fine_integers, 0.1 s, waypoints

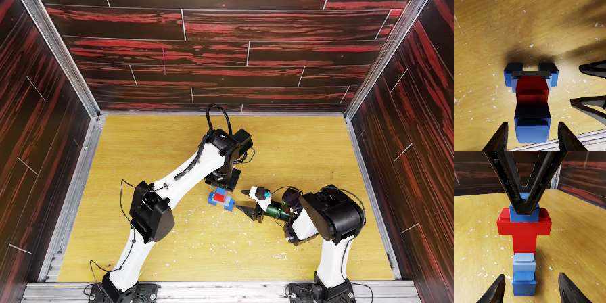R 293 -64 80, 38 91 -17, 92 -38 2, 55. L 310 7 143, -2 3 -100, -35 -94 -2, 46. Camera -82 14 970, 54 -3 -84, -1 -100 3
29313,-6365,8045,-16334,-11170,-13985,5534,31017,665,14313,-30700,5554,417,4556

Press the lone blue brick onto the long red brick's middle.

28316,-6577,7026,-16462,-11309,-13267,5604,30474,1197,18508,-31213,5642,-780,4578
